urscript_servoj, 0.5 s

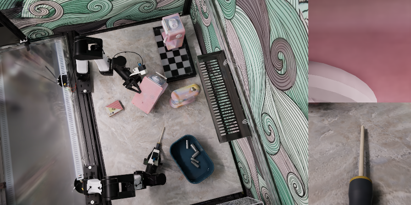R joints -2 123 40 37 -61 -41, 367 -168 13, 37 86 -34, 92 -39 0, 25. L joints -3 104 15 77 48 -42, 322 158 110, 61 -78 -13, -43 -46 77, 46. Camera 343 -236 1417, 3 23 -97, 99 -13 0
servoj([-0.0353, 2.1430, 0.6960, 0.6523, -1.0674, -0.7179]) # right
rq_move(187) # right
servoj([-0.0558, 1.8215, 0.2641, 1.3496, 0.8384, -0.7415]) # left
rq_move(127) # left

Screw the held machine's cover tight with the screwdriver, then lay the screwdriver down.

servoj([-0.0156, 1.8953, 0.6785, 0.4100, -1.0192, -0.7348]) # right
rq_move(255) # right
servoj([-0.0588, 1.8070, 0.2517, 1.3239, 0.8531, -0.7284]) # left
rq_move(252) # left
